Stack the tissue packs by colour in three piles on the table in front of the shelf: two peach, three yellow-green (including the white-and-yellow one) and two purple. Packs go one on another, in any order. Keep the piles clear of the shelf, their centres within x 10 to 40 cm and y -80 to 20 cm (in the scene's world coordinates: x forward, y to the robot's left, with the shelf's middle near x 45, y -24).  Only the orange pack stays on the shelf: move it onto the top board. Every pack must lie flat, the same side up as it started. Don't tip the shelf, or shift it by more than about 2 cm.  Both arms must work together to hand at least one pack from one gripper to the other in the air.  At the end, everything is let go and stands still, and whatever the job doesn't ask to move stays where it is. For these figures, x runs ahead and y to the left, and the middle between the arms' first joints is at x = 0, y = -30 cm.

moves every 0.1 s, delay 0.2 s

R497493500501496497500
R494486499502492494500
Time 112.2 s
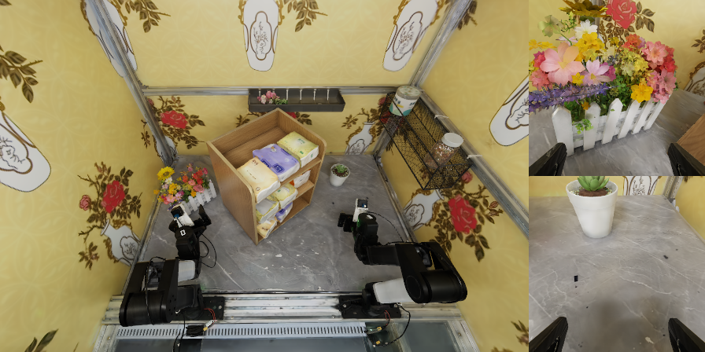C551 R593716369515545588599495486089 L423697363475515596594481528089

R489476498503486489500
R485471497503482486500
R483471496501479483500
R482474495500478482500
R482474497500477481500
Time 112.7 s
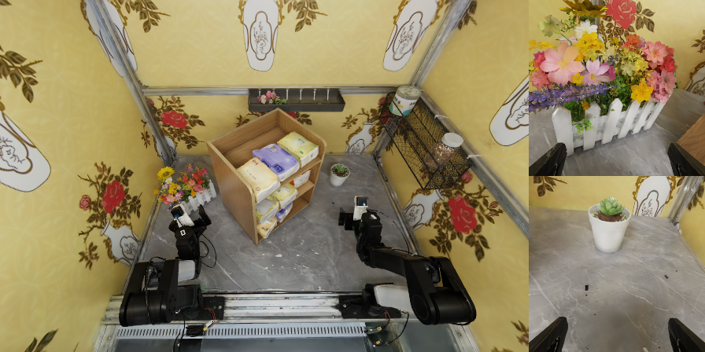C551 R589705369506537593599485499089 L423697363475515596594481528089

R481472498500477481500
R480471497500476481500
R479470496501476481500
R479472494501476481500
R478474493500476481500
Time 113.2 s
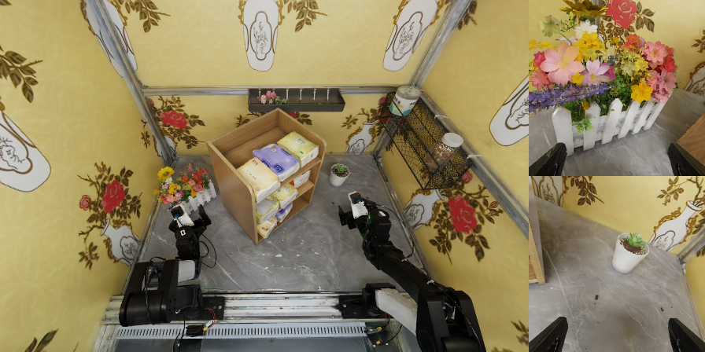C551 R583692368489533594590463523089 L423697363475515596594481528089

R477475492500476481500
R477475490501476481500
R476476488502476481500
R476477486502476481500
R470474482504477481500
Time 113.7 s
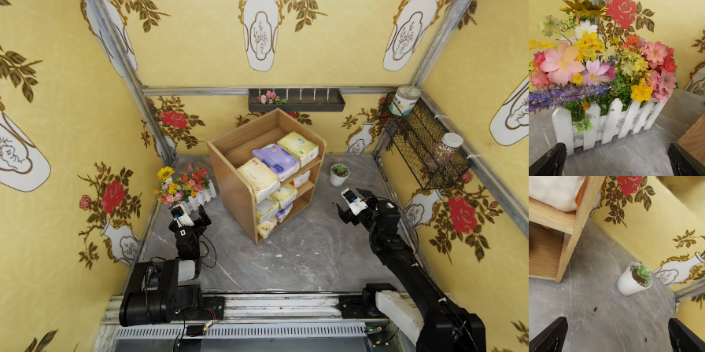C551 R576681366471533590570443543089 L423697363475515596594481528089

R465470479506479481500
R457467472509480481500
R454465469511483481500
R461472470511488482500
R469478474510492484500
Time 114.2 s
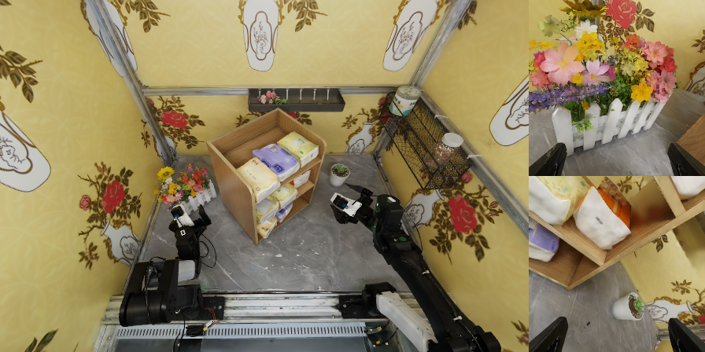C551 R560667358453531583541424551089 L423697363475515596594481528089

R477483478509496485500
R489489487506499489500
R488486487507499489500
R485482485509499489500
R475477479511496488500
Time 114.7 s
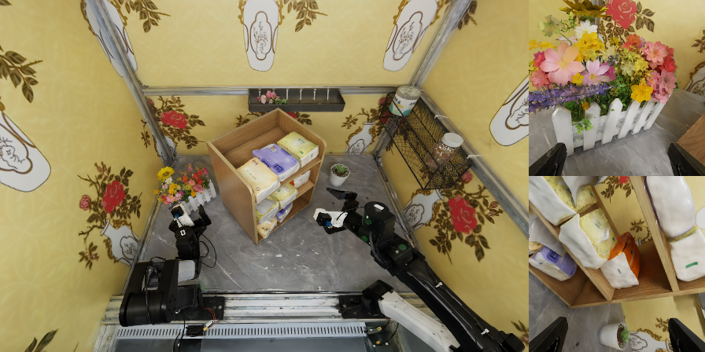C551 R548661349447529580522414546089 L423697363475515596594481528089

R485481486509498491500
R489481489509500491500
R486482488509500490500
R475478480510496489500
R484482487508498492500
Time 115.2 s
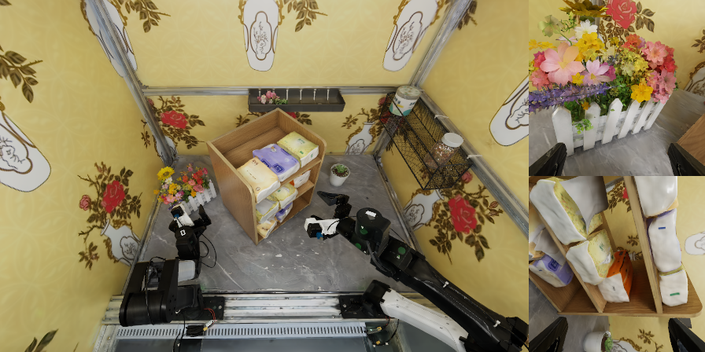C551 R537655341442525577508407537089 L423697363475515596594481528089

R487484491508500490500
R485484489509500489500
R476478482511496489500
R484482488509498492500
R488485495509500492500
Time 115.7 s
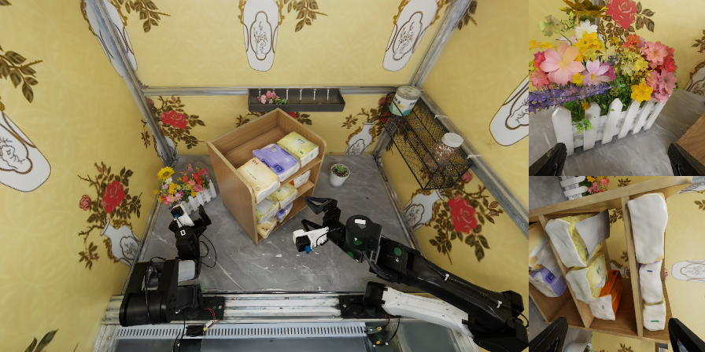C551 R525648332436524573494404527089 L423697363475515596594481528089

R488487498508500492500
R485482497508499494500
R489485498506499496500
R493489504504501498500
R495490508503502500500
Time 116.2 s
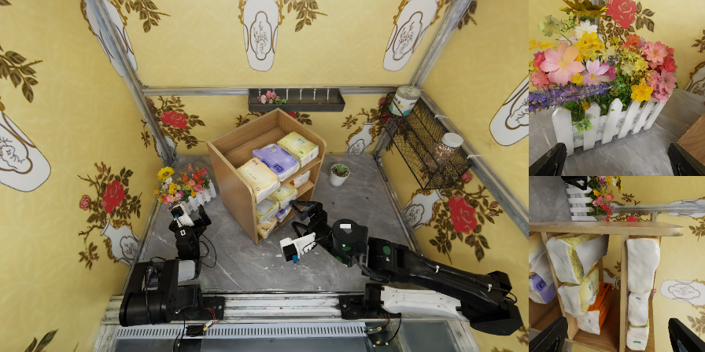C551 R517647330435525572483403519089 L423697363475515596594481528089

R493488509
R493488509
R494487509502501502500
R495486509502501502500
R494486508
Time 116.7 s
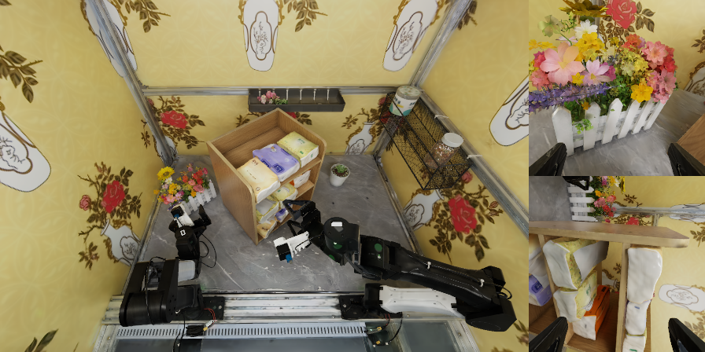C551 R514647332437526573480404518089 L423697363475515596594481528089

R494487506501500503500
R496489504
R498489502
R499489502
R499489502
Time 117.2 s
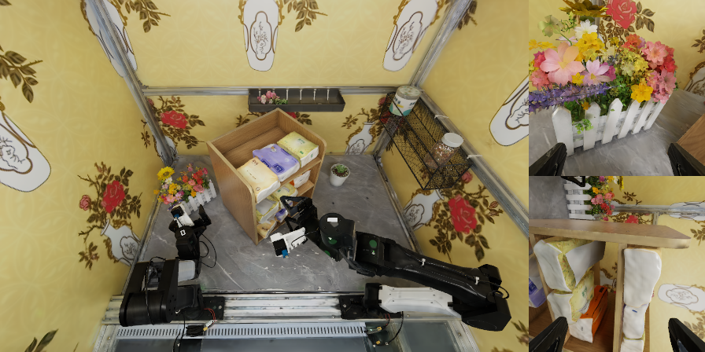C551 R513646334437526573480403517089 L423697363475515596594481528089

R499489502
R499491501
R500495500
hold
hold
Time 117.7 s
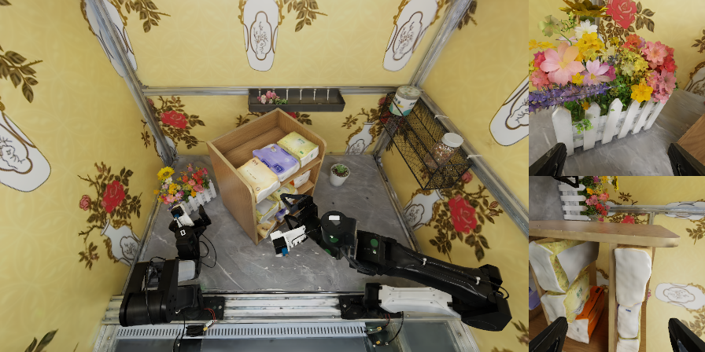C551 R513644334436524573483403517089 L423697363475515596594481528089

hold
R491503508499503498500
R483505515497505497500
R479505521495505496500
R483505523494504495500
R486503524494503496500
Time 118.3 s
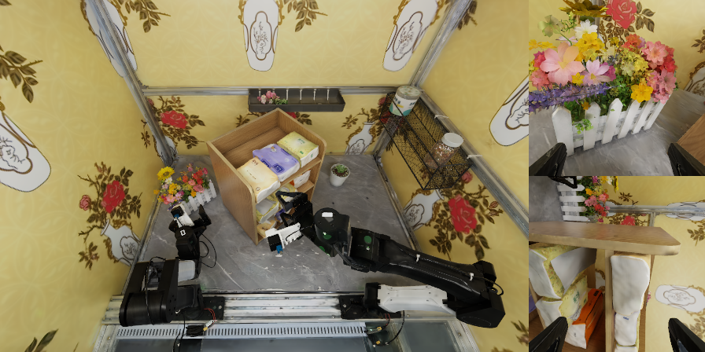C551 R507644338438527574481404518089 L423697363475515596594481528089

R484503523493501496500
R483508521493500496500
R483512519493499495500
R487516514494499495500
R490516510495499496500
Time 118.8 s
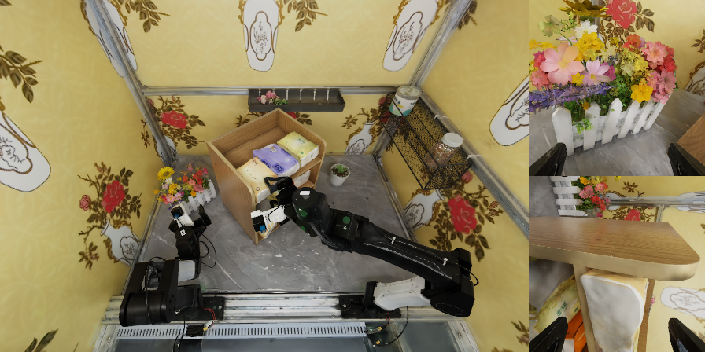C551 R500643349442532575478405524089 L423697363475515596594481528089

R494524505496499498500
R496530502497499498500
R500530499
R502528496
R508526490499500499500
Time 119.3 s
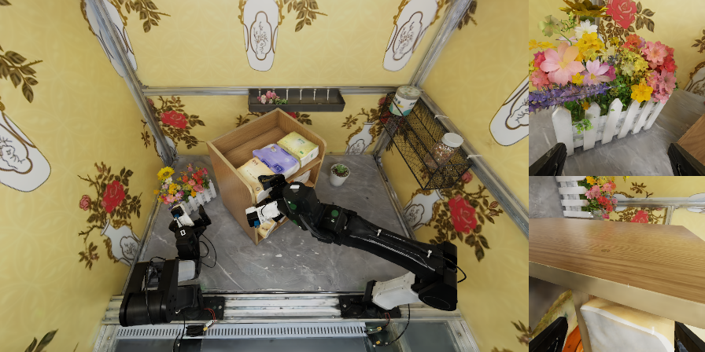C551 R497648352442535574476406526089 L423697363475515596594481528089

R513529484500500499500
R517528480500500498500
R518527479499500496500
R512515485497501494485
R508504491495501492485
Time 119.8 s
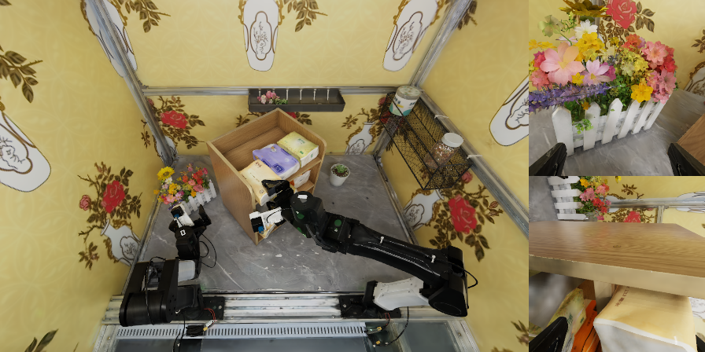C551 R500649348439526575484404521089 L423697363475515596594481528089

R504500496494501490460
R502499498493501490460
R500501500494501492460
R500503501495501493460
R501498500496501496460
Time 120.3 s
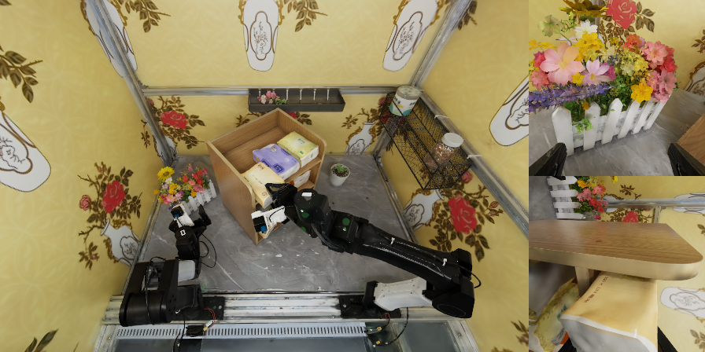C551 R501643347441531574479405523044 L423697363475515596594481528089

R502497498497500497460
R504494495498500499460
R505491492
R507490490
R509489489
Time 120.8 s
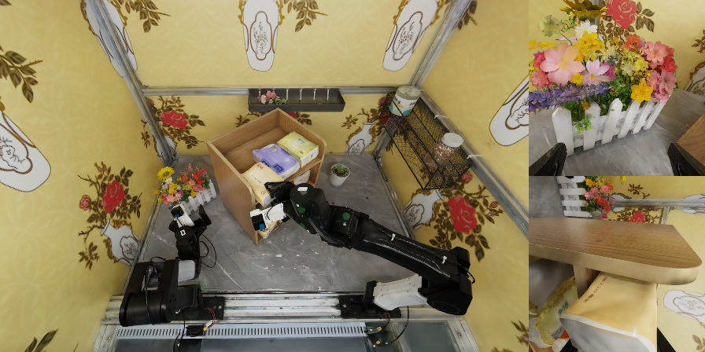C551 R502642347442536574475407526044 L423697363475515596594481528089

R509489488
R511488488
R512486489
R512486490500502503490
R511486490501502503490
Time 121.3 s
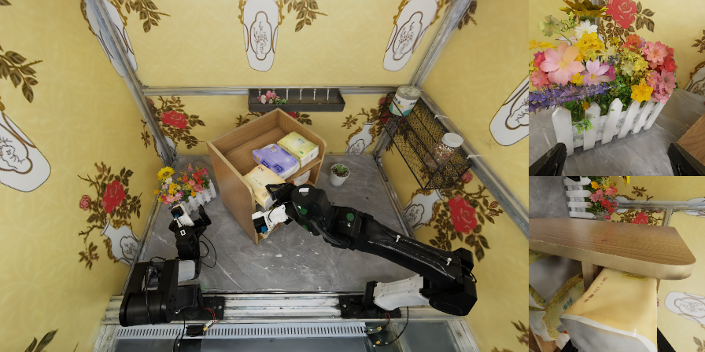C551 R503641345442537572473407527043 L423697363475515596594481528089

R509487492501502503490
R508488494501502503490
R507489496501502503490
R507489497501502503490
R506489497501502503490
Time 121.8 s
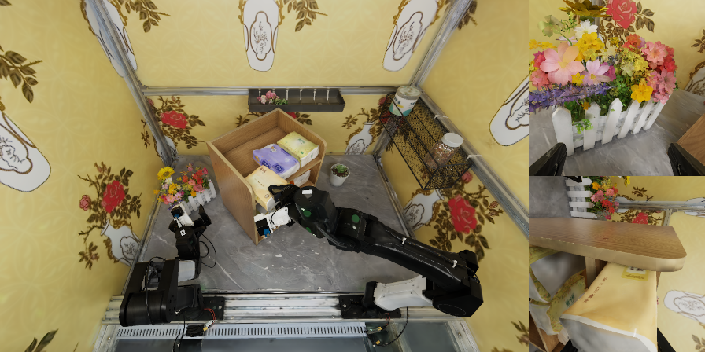C551 R504640343442538572473408527043 L423697363475515596594481528089

R506489497501502503490
R505489497501501503490
R504492498
R502497499
hold
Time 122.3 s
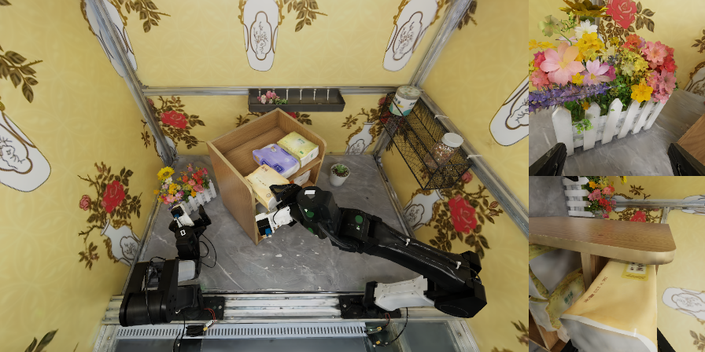C551 R506637342442536574476407526043 L423697363475515596594481528089

R499503500
R499503500
R499503500
R499503500
R499503500
R499503500
R499503500
R499503500
R499503500
R499503500
R499502500
R499502500
R499502500
R499502500
R499502500
R508501489501501501490
R518499477502503502490
R521497475503503502490
R530489475504506505490
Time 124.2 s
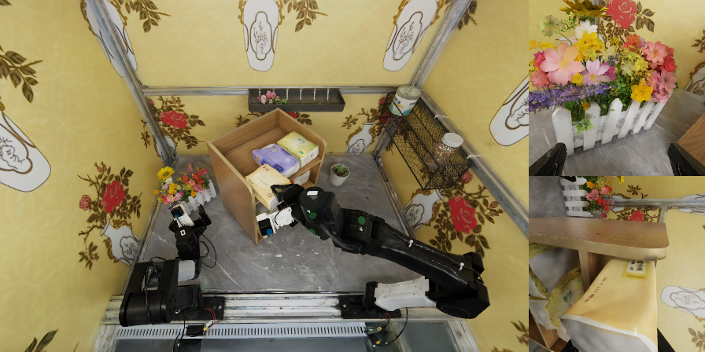C551 R506639339442536573475407526043 L423697363475515596594481528089

R533488475505507506490
R537494472505508505490
R530497482504508503490
R534504500502511502490
R539512514501514501490
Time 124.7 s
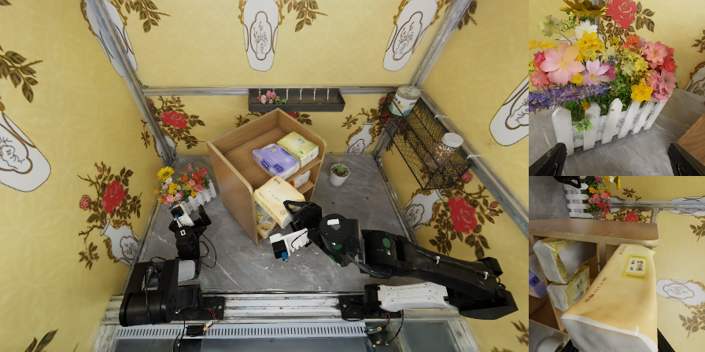C551 R516636325441529575480404521043 L423697363475515596594481528089

R545520519500516500490
R535512514501512500490
R533510517501511501490
R532512520501511501490
R537519525500512500490
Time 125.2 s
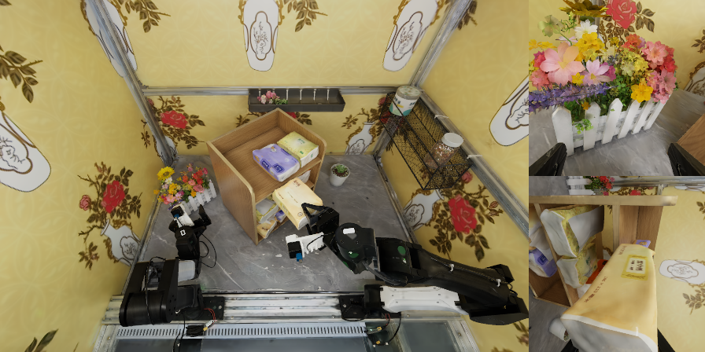C551 R528641329451528582483404523043 L423697363475515596594481528089

R526512517500508501490
R524509516501506502490
R524510518501506502490
R530515521501507501490
R522510516502505501490
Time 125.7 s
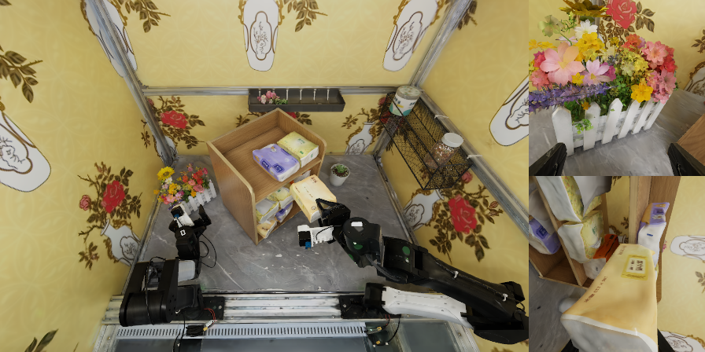C551 R541648338464530588486405527043 L423697363475515596594481528089

R520509515502504502490
R521510517502504502490
R528513521502507502490
R521508516502504501490
R518507515503503501490
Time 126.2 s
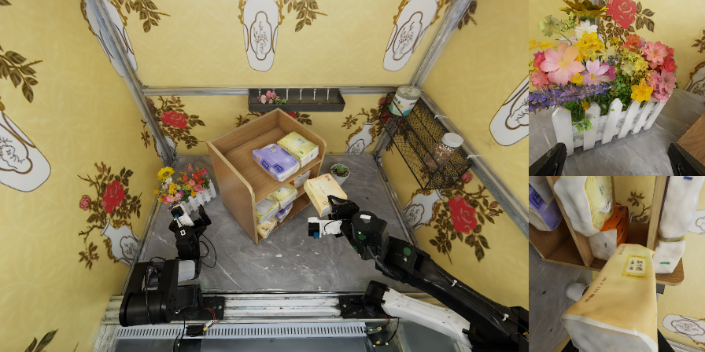C551 R554656346476531592489405530042 L423697363475515596594481528089

R521507517503504502490
R527512521503506501490
R521507516503504501490
R518507515503503501490
R520507517504503501490
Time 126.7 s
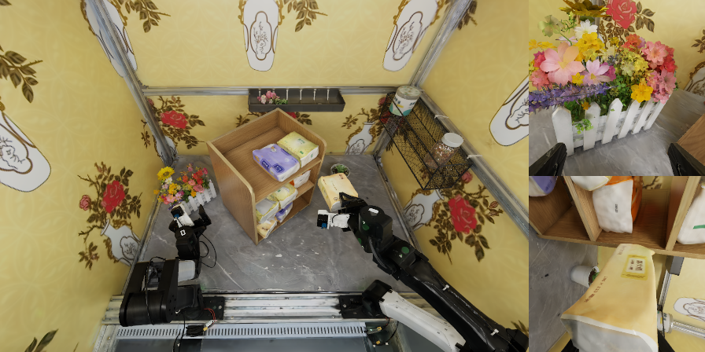C551 R566664353488533594493406532042 L423697363475515596594481528089

R526512520504505501490
R520509516503504500490
R518509513504504500490
R520511512504504501490
R528519513504507500490
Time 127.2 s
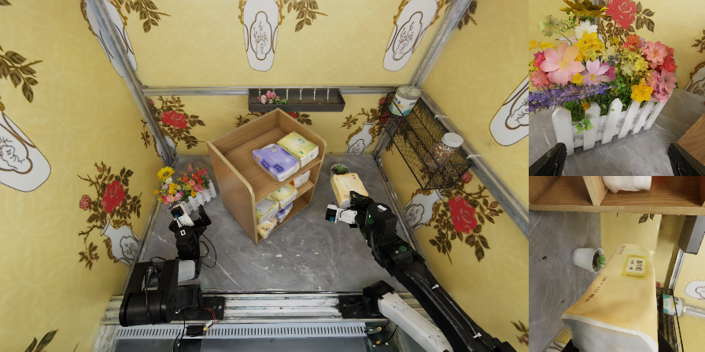C551 R576669358495532594496405532042 L423697363475515596594481528089

R522513510503506500490
R519510507504510500490
R521511504505515500490
R529519499505522500490
R535524496505527500490
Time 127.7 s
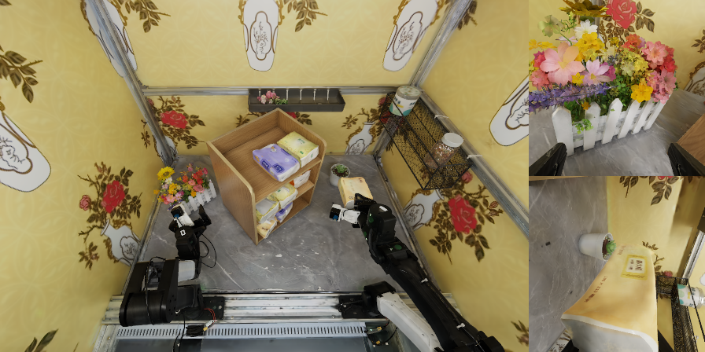C551 R585678361505535594499406535042 L423697363475515596594481528089

R537524492505529500490
R538522489506530500490
R529510491507523501490
R529511490507523501490
R530514488508525501490
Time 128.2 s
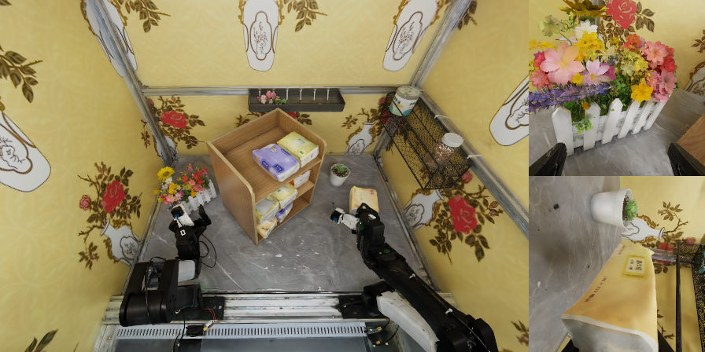C551 R596693358534536587507407536042 L423697363475515596594481528089

R525513490506521501490
R526517487505523500490
R528516486507525500490
R523511489507521500490
R522513488506520500490
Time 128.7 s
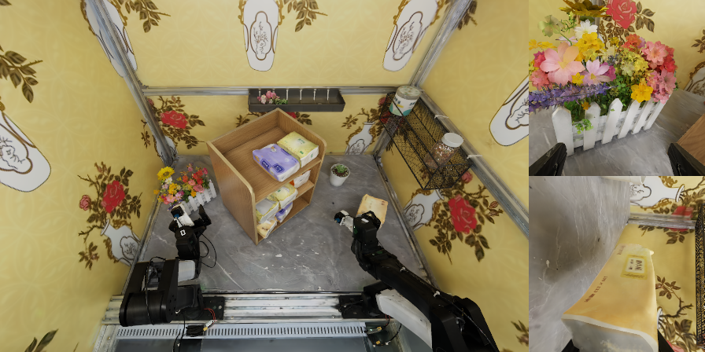C551 R604701354555534577514406531042 L423697363475515596594481528089

R521510490507521501490
R519519491505517502490
R517523492502512503490
R514520493502508504490
R511511496503506503490
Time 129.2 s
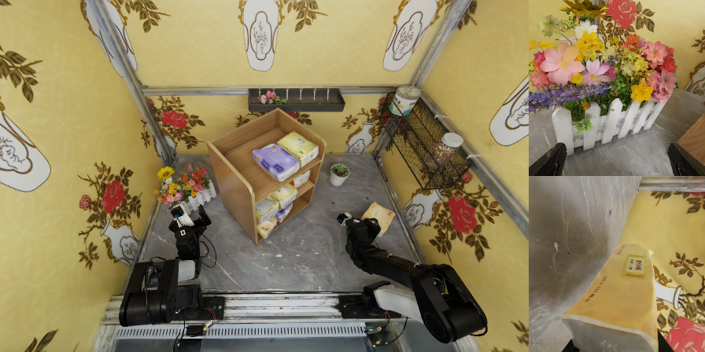C551 R610711351567536565520407530042 L423697363475515596594481528089

R506510498503503503490
R504511499502502503490
R504513498501502503490
R504511499500502502490
R504509499
